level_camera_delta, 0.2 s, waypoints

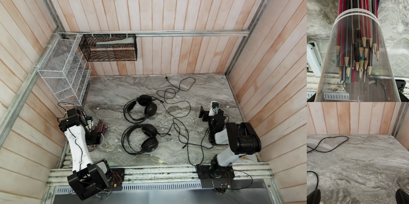R 356 888 568, 7 21 98, 100 -3 -6, 94. L -334 838 318, -2 100 3, 100 1 9, 87. Camera 986, 0 82 57, 100 0 0

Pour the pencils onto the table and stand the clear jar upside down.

R500500500 L508498473485501496490
